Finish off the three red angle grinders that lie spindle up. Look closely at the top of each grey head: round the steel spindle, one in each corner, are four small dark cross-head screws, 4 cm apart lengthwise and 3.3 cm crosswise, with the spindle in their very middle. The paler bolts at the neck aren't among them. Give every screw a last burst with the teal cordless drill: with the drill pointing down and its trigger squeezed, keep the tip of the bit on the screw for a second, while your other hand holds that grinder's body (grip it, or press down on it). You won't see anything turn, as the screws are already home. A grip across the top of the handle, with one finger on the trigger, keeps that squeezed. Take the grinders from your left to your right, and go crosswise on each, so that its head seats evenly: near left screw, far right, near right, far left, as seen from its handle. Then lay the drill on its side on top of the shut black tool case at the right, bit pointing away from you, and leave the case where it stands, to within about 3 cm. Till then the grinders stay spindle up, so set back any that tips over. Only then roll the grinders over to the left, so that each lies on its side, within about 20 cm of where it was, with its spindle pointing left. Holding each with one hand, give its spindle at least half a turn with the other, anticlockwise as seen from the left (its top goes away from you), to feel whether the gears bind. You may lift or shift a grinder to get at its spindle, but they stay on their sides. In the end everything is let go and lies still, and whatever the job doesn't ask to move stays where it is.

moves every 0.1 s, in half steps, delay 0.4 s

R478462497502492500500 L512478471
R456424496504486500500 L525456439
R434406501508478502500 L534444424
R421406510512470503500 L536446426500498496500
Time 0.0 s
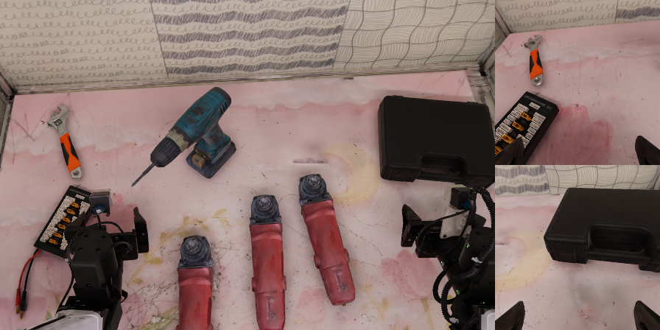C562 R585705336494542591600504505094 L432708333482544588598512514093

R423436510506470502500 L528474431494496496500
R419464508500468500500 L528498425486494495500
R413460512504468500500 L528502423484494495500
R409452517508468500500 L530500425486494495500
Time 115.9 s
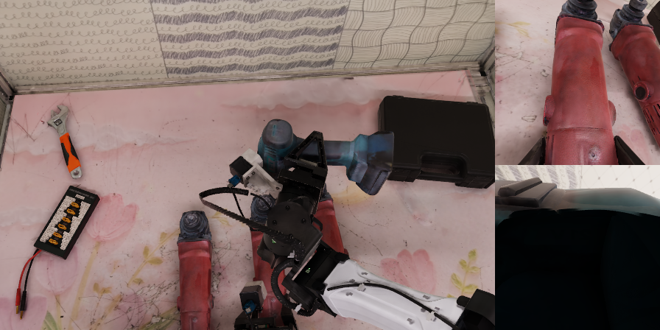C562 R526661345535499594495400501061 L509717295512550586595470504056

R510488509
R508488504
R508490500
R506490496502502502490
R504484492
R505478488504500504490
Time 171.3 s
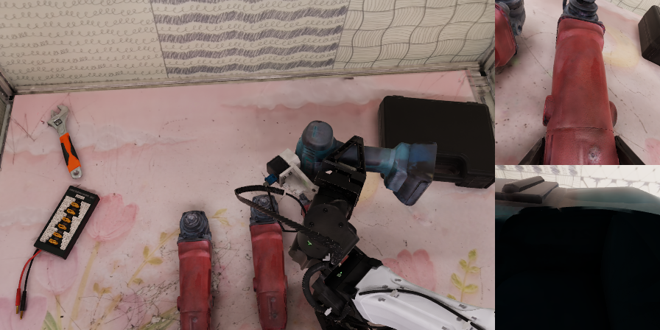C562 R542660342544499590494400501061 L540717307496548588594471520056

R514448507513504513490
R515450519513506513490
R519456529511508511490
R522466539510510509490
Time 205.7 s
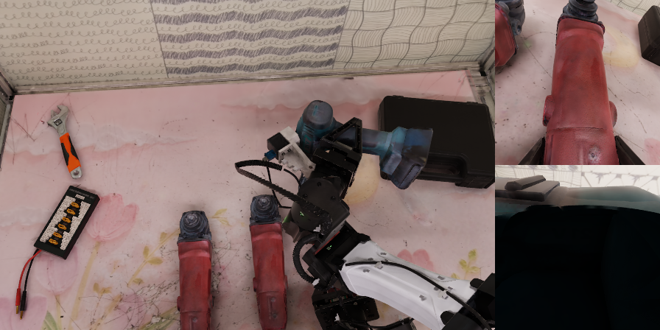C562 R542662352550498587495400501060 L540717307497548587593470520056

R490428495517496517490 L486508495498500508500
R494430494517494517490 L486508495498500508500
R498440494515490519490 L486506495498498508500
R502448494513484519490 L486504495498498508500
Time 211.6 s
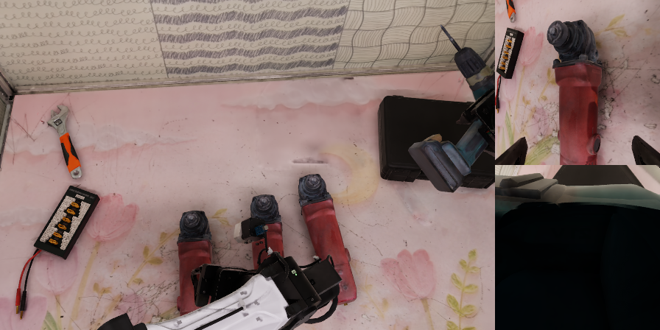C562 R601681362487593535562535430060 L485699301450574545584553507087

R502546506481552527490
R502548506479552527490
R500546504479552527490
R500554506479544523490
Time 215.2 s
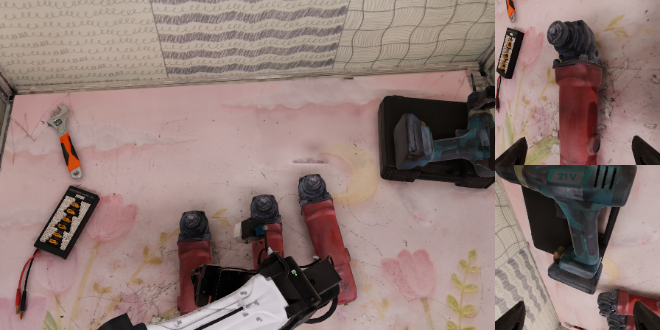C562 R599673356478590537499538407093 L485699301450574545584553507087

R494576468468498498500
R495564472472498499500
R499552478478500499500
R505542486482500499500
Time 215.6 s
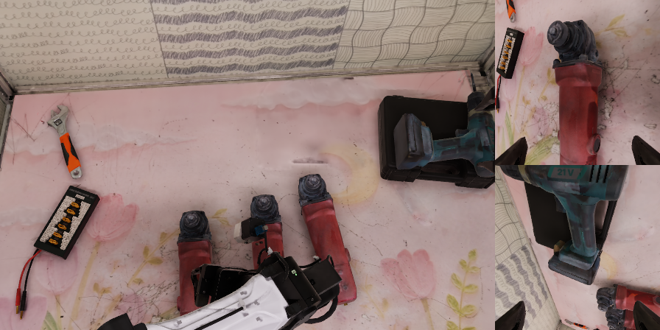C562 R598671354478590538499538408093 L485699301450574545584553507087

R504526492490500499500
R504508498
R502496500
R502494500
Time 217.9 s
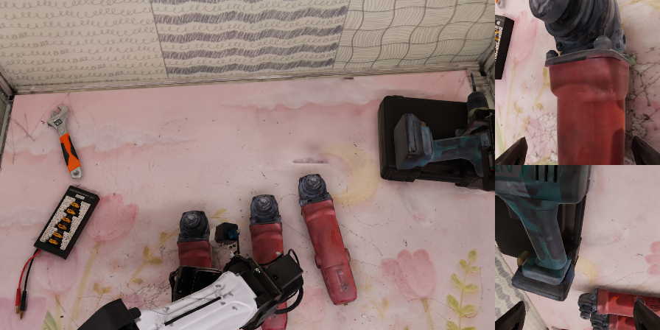C562 R597681348477594524501525403093 L473714303448574543583555506087

R483492485524464501495 L508502508
R483492489526464501495 L506502506502504500495
R482492491528462501500 L506502506
R478494491528462501500 L504502504502502500460
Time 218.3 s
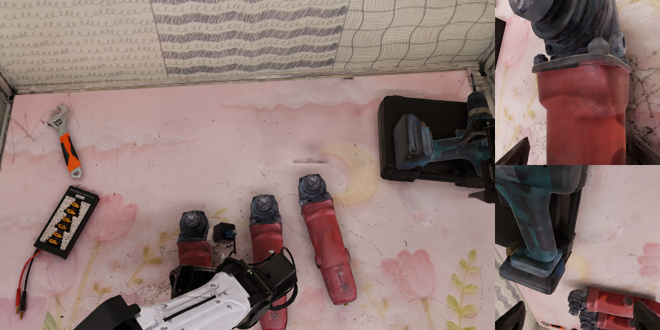C562 R595682343475593526510529405092 L472717305450574544584554506083

R476494491528460501500 L504502502502502500460
R474494493528460501495 L500500502502500502460
R472496493528460501495 L500500502502500502460
R470498492528460501500 L500500502502500500460
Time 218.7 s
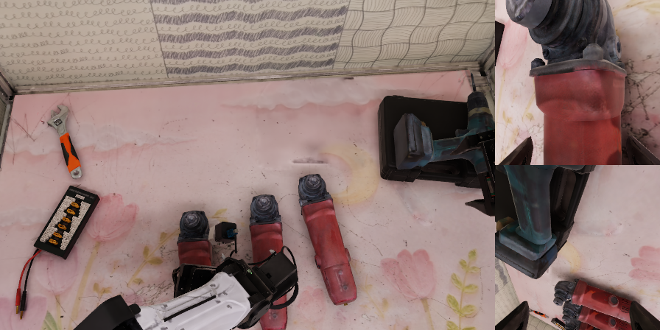C562 R592682339469591529526537411086 L473717306451574545585553505072

R468498490528460501500
R466496492530460502500
R464496494530458504500
R464496494530458504500 L498500502500500496490
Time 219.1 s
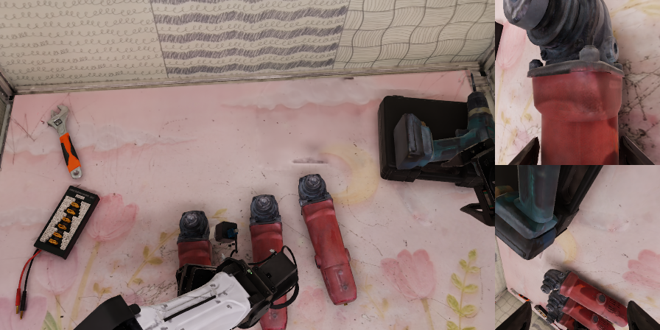C562 R588684336463587532541546421082 L473717306451575545585553505067

R462498496528458503500 L496498502502500492490
R460500494528458503500 L492498500503500480490
R458498494528458503500 L488496499502500468490
R458498494530456504500 L486496501500498458490
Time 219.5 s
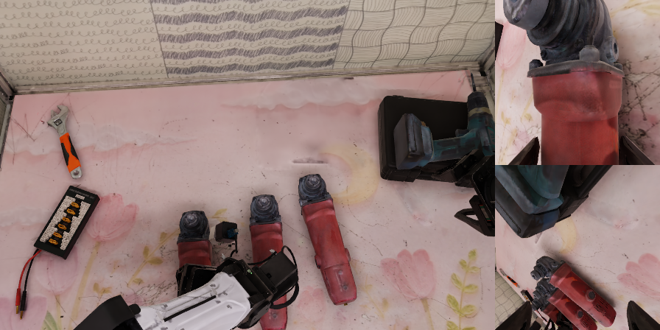C562 R585685333457584534554553435082 L473717306451574546585553505067

R458498494530456504500 L484494501498500454490
R458500494530456504500 L484494501498502454490
R460500494528456503500 L484494501498502452490
R462500494528458505500 L486494501498502452490
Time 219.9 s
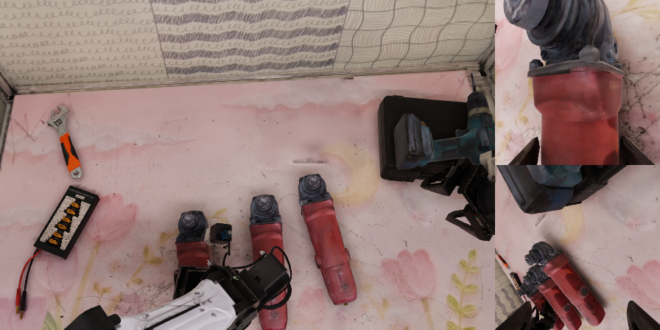C562 R581687331451580533564559452082 L472717306460578548590543505067

R462500494528458505500 L488494501498504452490
R464504494526456505500 L488494501500504452490
R464506494526456505500 L488496501500504452490
R468510496524458505500 L490496499500506452490
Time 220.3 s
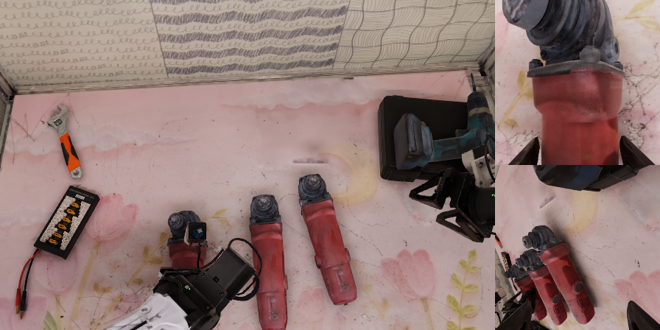C562 R576689329444577531572563472082 L469716305480585549598520506067

R470516494520460507500 L490496499500506452490
R472522495516466507500 L492498500500506452490
R474524495512470509500 L492498500500506452490
R478522495508478508500 L494498502500506452490
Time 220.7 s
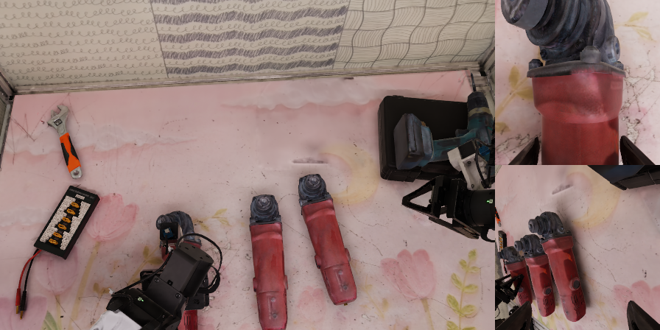C562 R573689328439574529576565494082 L466716305502587550600494506067

R480518497504484508500 L496498500502508452490
R482516497502488508500 L500498500502508464490
R484514499500492508500 L500498500502508464490
R484516499498492508500 L500498500502508464490
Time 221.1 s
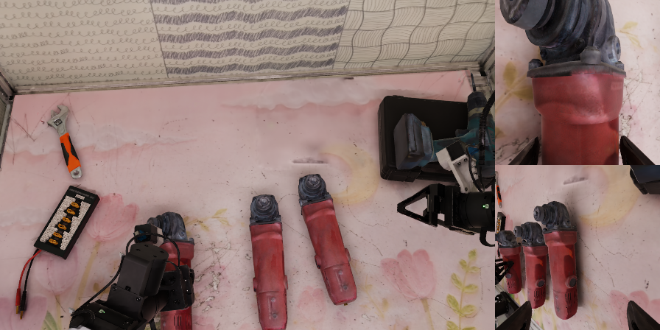C562 R571691327435571526576565511082 L463716305523583551595470506067

R484516499498494508500 L502498500502508466490
R486516499496494508500 L504498500501506472490
R486512499496496508500 L508496500501506482514
R486512499496496508500 L510496501501506486510
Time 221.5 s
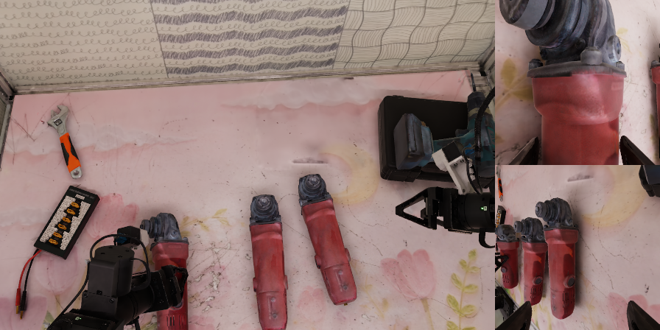C562 R570691327434571526575564516082 L461716305538577551588452506067

R486510499496496508500 L510496503501506490509
R486510499496496508500 L516492503503508488500
R488508499496498508500 L520488503505510488500
R492504500 L520486505505510490500
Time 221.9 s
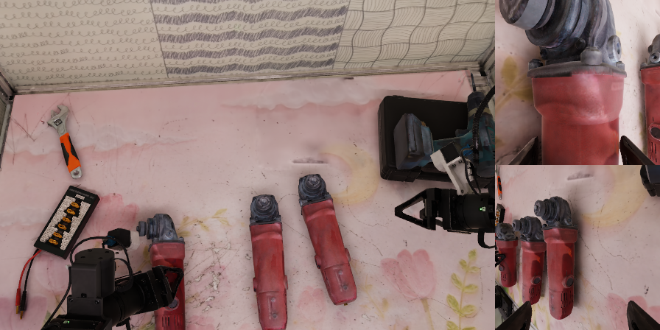C562 R570692327434571525575564517082 L460717305545573552583444506072

R496498500 L516488503504508492500
L514488503504506492500
L514488505504506492500
L512488505504506494500
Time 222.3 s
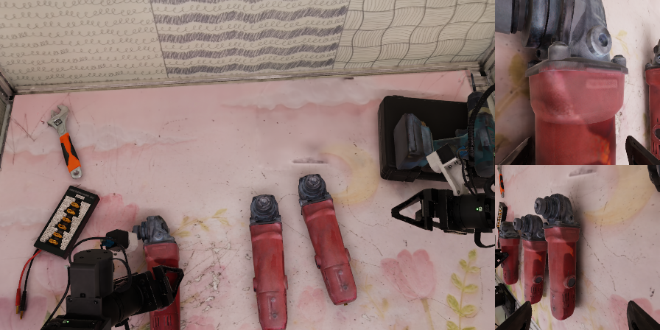C562 R569694327432570523573566517082 L459718304546573551582443507077

L510488505504504494500
L510488505504504496500
L510490505504504496500
L510490505504504496500
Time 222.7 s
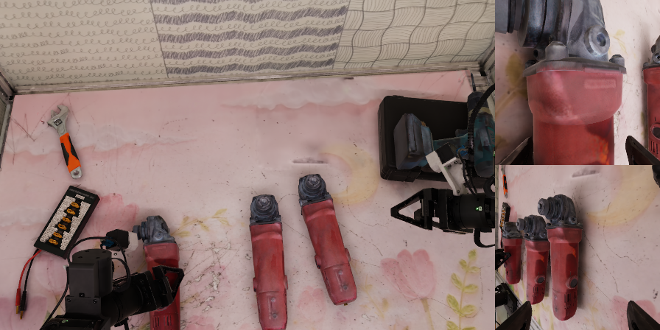C562 R568693327431569523572567517082 L460718304547572551581442507077

L510490505504504496500
L510490505504504496500
L508490504
L506490506
L504492506
L502492506
L500494506
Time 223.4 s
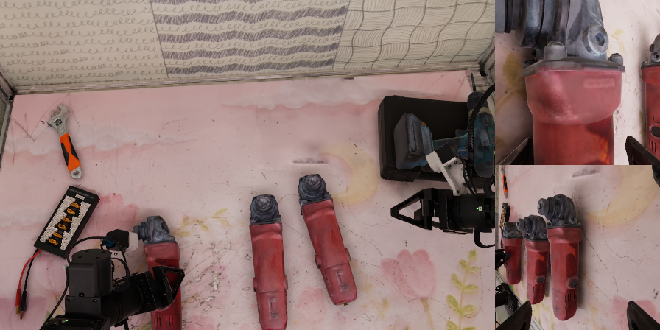C562 R568693327431569523572567517082 L460717304548572550581441506077

L500494508
L498494508
L498494508
L498494508
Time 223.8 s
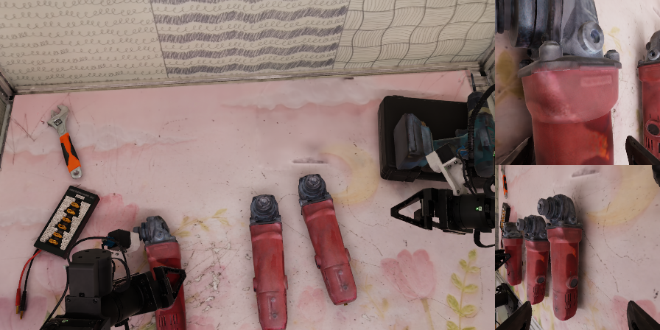C562 R568693327431569523572567516082 L461717304550571550580440505077

L498494506
L498494506
L500494506
L498494506
L476464499
L450432489
L459410486501498514500
L477422473490496530500
L515494447468492544500
L525548443453480558500
L530570456452470570506
L525566477462460578506
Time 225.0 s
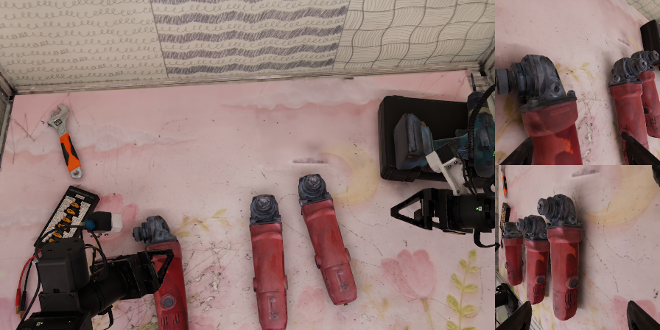C562 R568693327431569523572567516082 L458697310551559562580441491077

L532560498471454587505
L536556508481450595500
L533554514489450600500
L523552517495452600500
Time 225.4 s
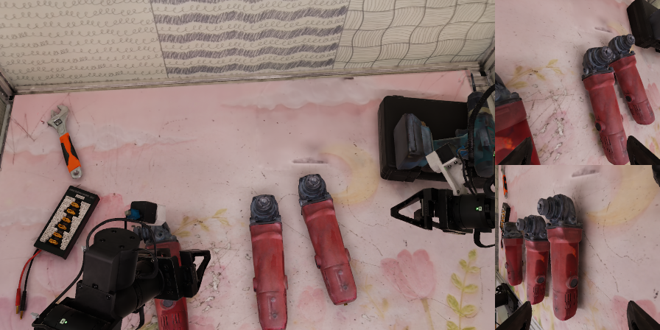C562 R568693327431569523572567516082 L476688307547568556587455483080

L499552516499456600500
L485550513503460600500
L470552508503466600500
L462550504503470600500
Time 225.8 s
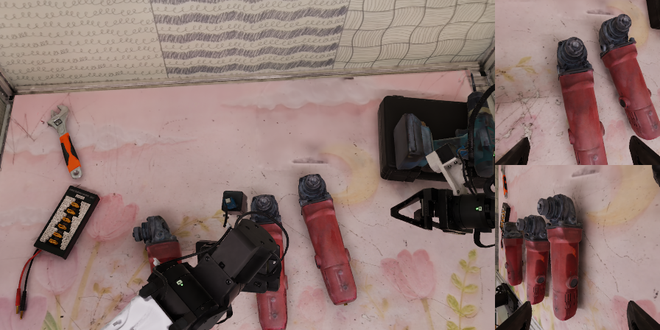C562 R568693327431569523572567516082 L502689309523581554597480488083

L444548501503476594500
L432544500503480590500
L418540498504484580500
L420538500504486572500
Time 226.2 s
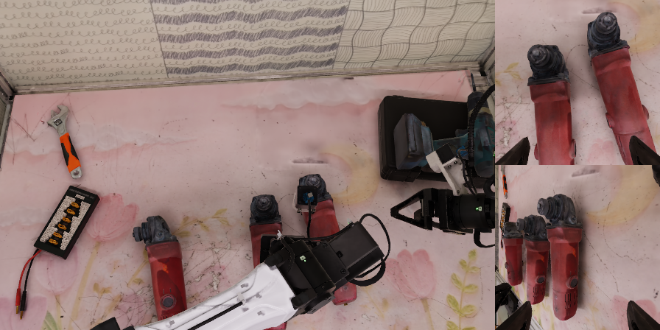C562 R568693327431569523572567516082 L521692313497583555600505498083

L412530499503490564500
L412520501503492558500
L410512501503492554500
L414510504505492550500
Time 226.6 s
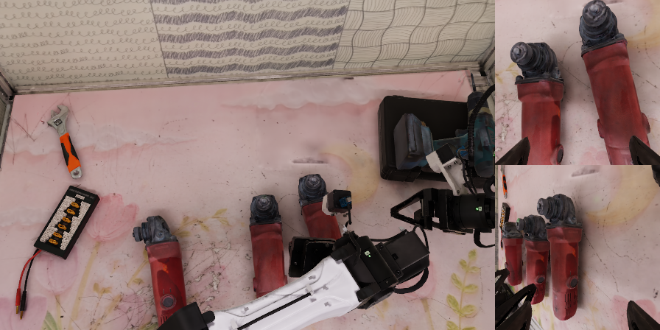C562 R568693327431569523572567516082 L528698314480581555597522503083

L416512506505494550500
L416516504505494550500
L420514504504496548500
L430508500502498542500
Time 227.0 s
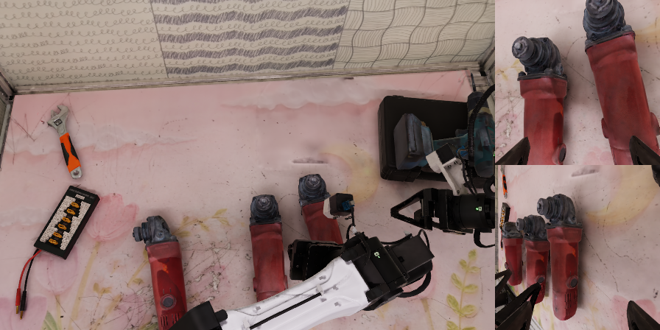C562 R568693327431569523572567516082 L527699313475581554596527504083

L442496499502500534500
L454486500503500526500
L466484500501500520500
L476488499499500514500
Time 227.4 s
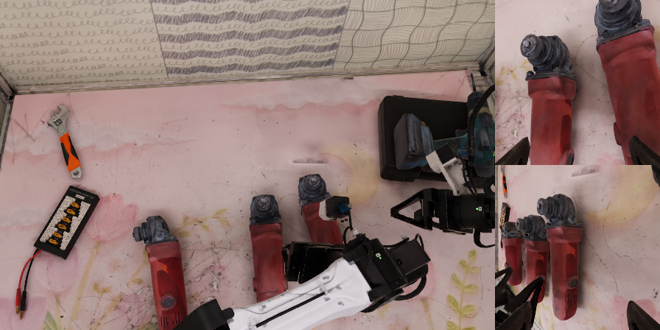C562 R568693327431569523572567516082 L523702313467577554593535507083

L488492497498500508500
L496496498
hold
L506500500
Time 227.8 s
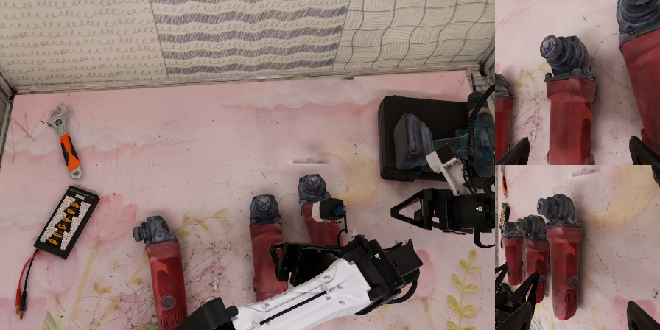C562 R568693327431569523572567516082 L518702313458572555589545507083

L508500500
L506500500
L504502498
hold
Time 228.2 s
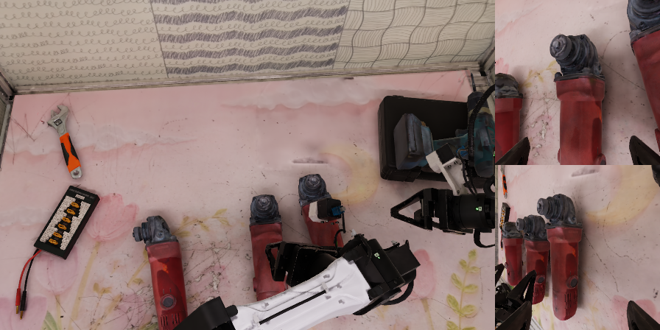C562 R568693327431569523572567516082 L516701313456571555587549507083

hold
hold
hold
hold
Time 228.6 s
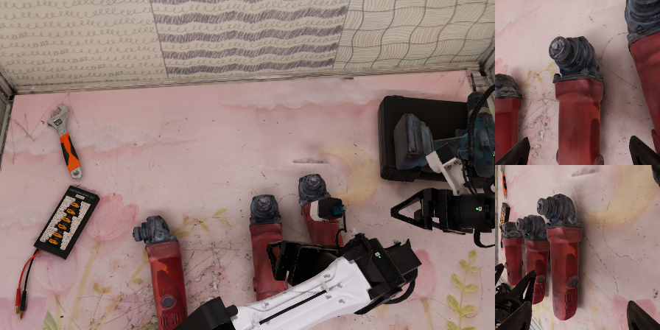C562 R568693327431569523572567516082 L517701313456571555587548507083

L490524499498502498500
L478544503
L466560504
L469546514502504492500
L483522521507504484500
L493508524509504482500
L501498522511504483500
L501496516509504486500
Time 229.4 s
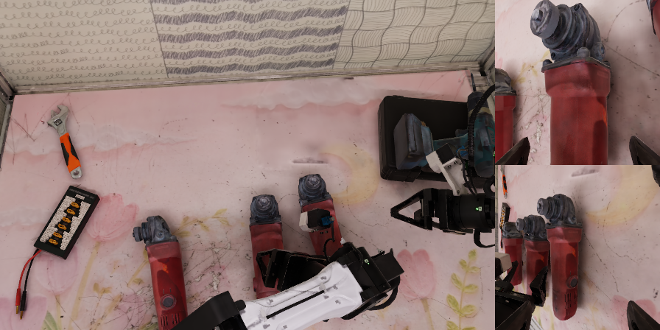C562 R568693327431569523572567516082 L511713312452570552584554505083

L503490512507502488500
L503488510504502492500
L502488508504502494500
L498486504
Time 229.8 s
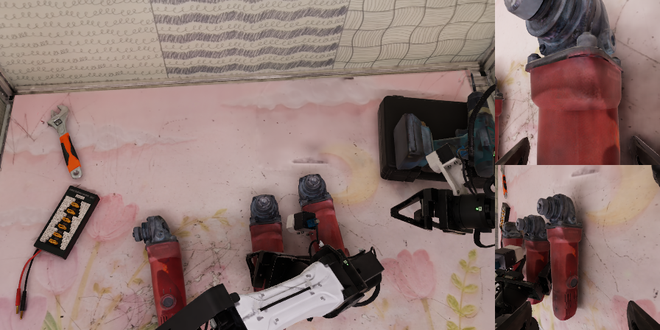C562 R568693327431569523572567516082 L508719314454571553586551505083

L498486504
L498486502
L498486502
L498486502
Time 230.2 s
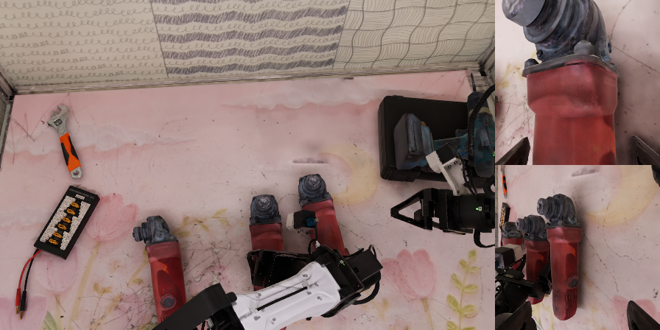C562 R568693327431569523572567516082 L508719315456572554587549506083

L498488502
L502488502
L502492502502500498493
L502496502500500498493
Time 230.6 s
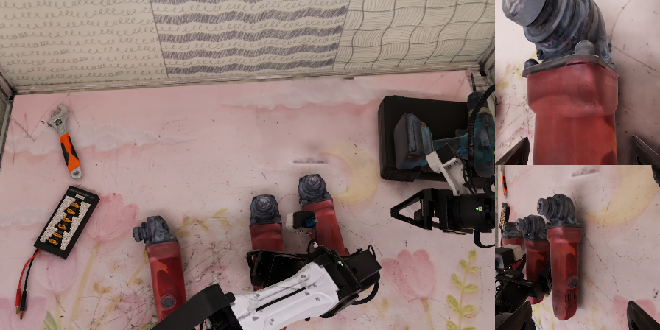C562 R568693327431569523572567516082 L508719315457572555587548505083

hold
hold
hold
hold
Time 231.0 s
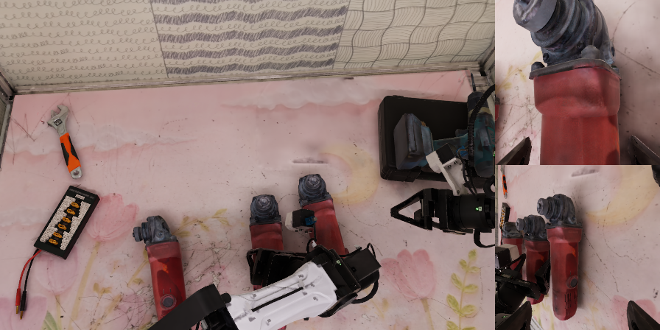C562 R568693327431569523572567516082 L508717315458572555588548505079

L500498500500500500460
L500498500500500500460
L500498500500500500460
L500498500500500500460
L500500500500500500460
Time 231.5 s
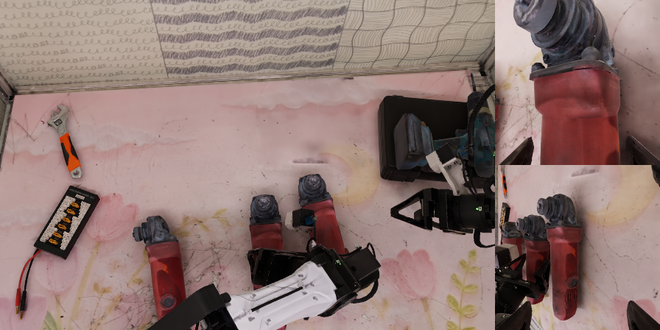C562 R568693327431569523572567516082 L508717315458572555588547505072

L500498500500500498490
L498498500500500494490
L496498500501500486490
L494496500501500480490
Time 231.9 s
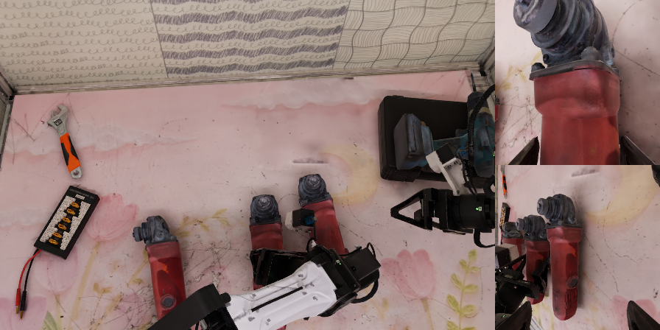C562 R568693327431569523572567516082 L508717315458572555588547505067

L490496499501500472490
L488494499502500468490
L488494501500502464490
L488492501500502466490
L488494501502502466490
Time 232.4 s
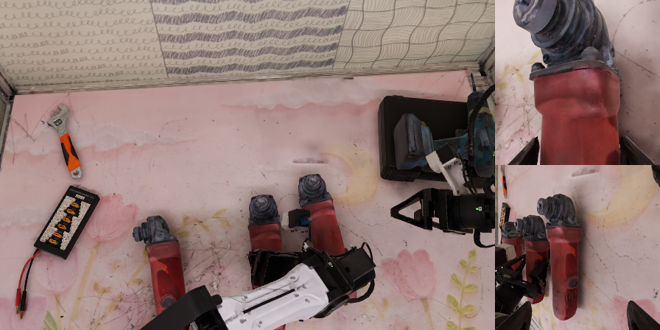C562 R568693327431569523572567516082 L507717315463574556591541506067

L488494503502502466490
L488492503504500464490
L488492503504500464490
L488494505504500464490
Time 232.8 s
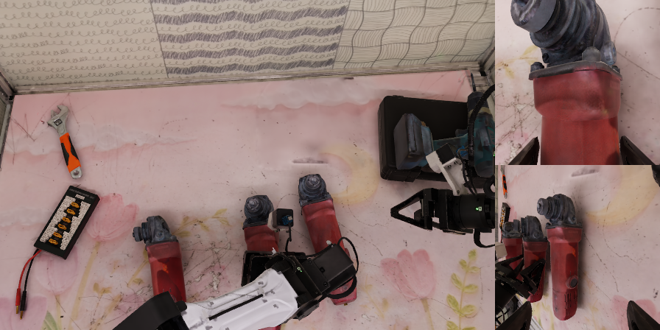C562 R568693327431569523572567516082 L505717314478579557597523505067

L488494505504500464490
L490494505504502466490
L490494507504500464490
L488494505504500464490
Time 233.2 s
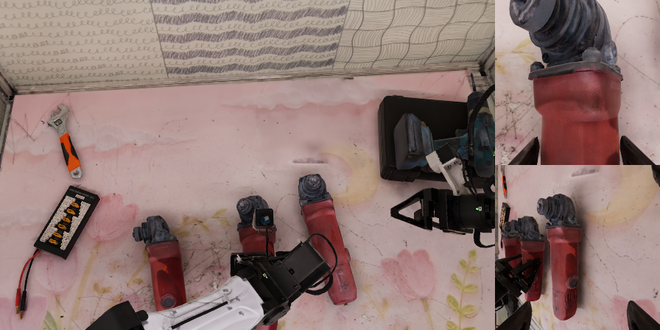C562 R568693327431569523572567516082 L503716314494582557600503505067

L488496507506500464490
L490496507506500464490
L490496507506500464490
L489496509506500464490
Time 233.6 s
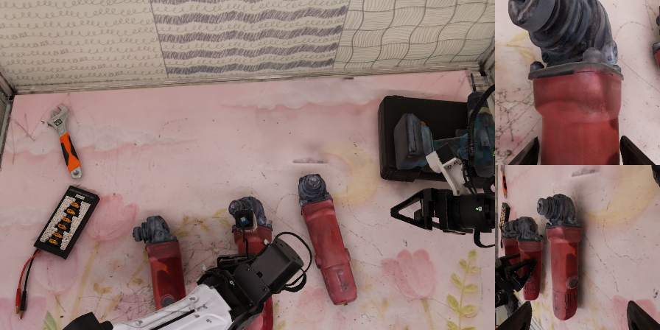C562 R568693327431569523572567516082 L501716313510582557599485504067

L491496510506498462490
L491496510506498462490
L491496510506498460490
L491498510506498464490
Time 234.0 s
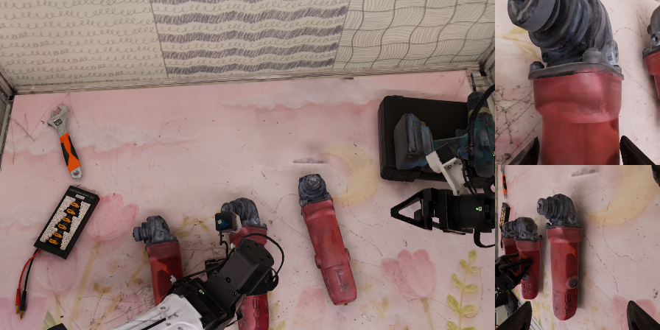C562 R568693327431569523572567516082 L499716313525578557594466504067

L493498510506498466490
L495496510505498474490
L497496510505498480490
L499496510505498486514
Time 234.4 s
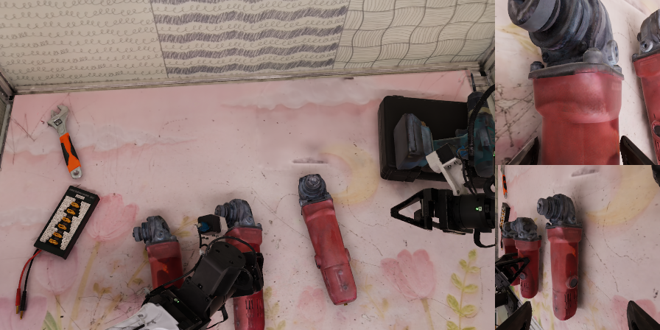C562 R568693327431569523572567516082 L496716313539572558586450503067

L501496510505496490510
L503496510504496492508
L511490511504500492500
L516488509506502492500
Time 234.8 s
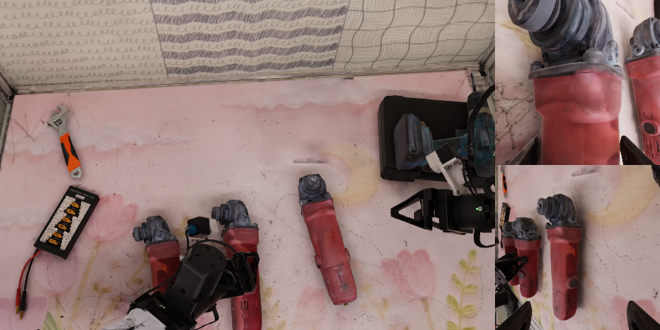C562 R568693327431569523572567516082 L495717312547567558580440503067

L514492507504502492500
L512492509504502494500
L510492509504500494500
L512492509504502494500
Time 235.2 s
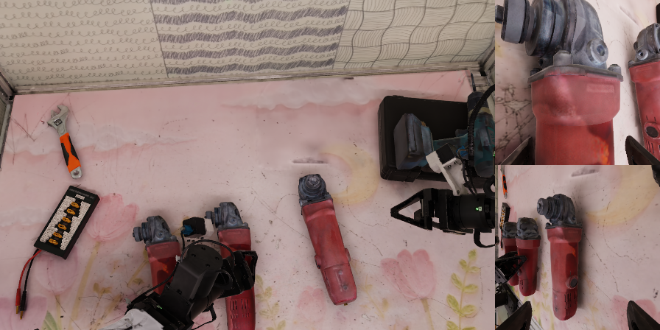C562 R568693327431569523572567516082 L494717313546567559580440505076

L512492507504502494500
L510492507504502496500
L508490504
L508490502
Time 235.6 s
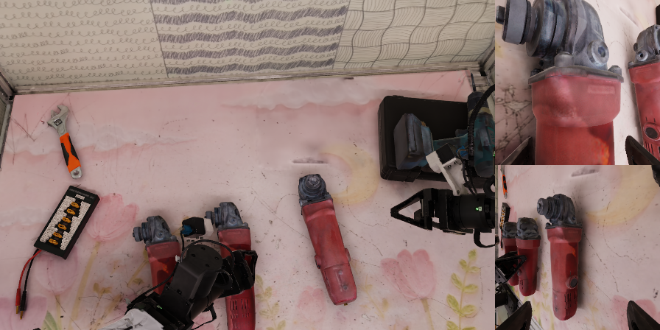C562 R568693327431569523572567516082 L494717313546566559579440506076

L508490502
L508490502
L508490502
L508490502
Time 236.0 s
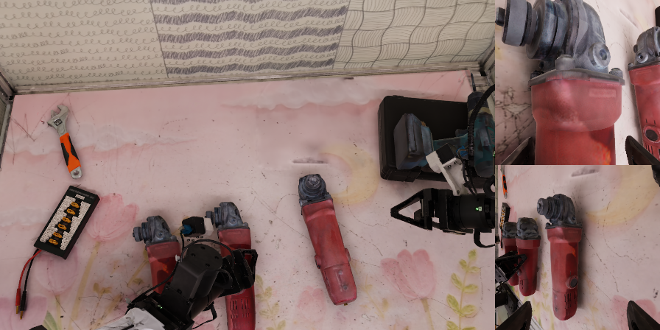C562 R568693327431569523572567516082 L494717314546566560579439506076

L508490502
L508490502
L506492502
L508492502
R500500500 L488468497
R498502500 L470446490
R496502500502500498500 L453424482
L457436484
R488504501504502498500 L451454481501500510500
R480502503506504496500 L431498474490494530500
R474502503508504496500 L417512474486490539500
R466496506512506495500 L405502485492486544495
R459492512516508495500 L398504495495484550495
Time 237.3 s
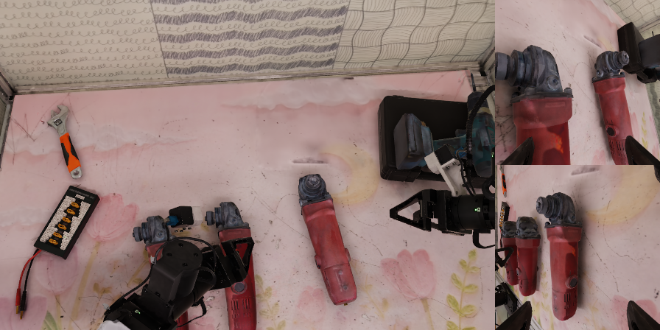C562 R568694327431569522572567516082 L493699315554552566572431495076

R461492514516510495500 L400522495491482550500
R463492518516510495500 L402532495491482552493
R469494520516512495500 L408538495491482550493
R471492521516510495500 L412538497492482546500
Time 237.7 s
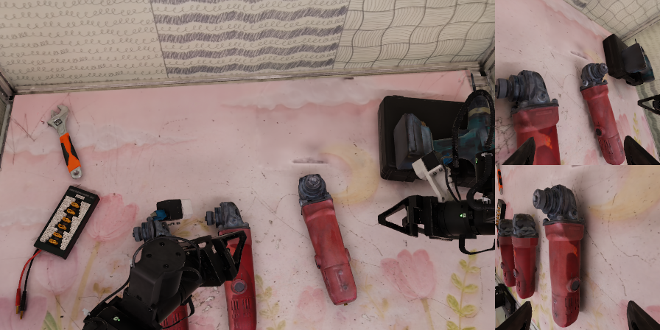C562 R563697325432570522573566516082 L488688315553547571575435488073

R475490519514510497500 L418538496490484542500
R487484521514508499500 L432544492484486535500
R489486519514510499500 L438546489484486533500
R489488517514508497500 L443548487484486531500
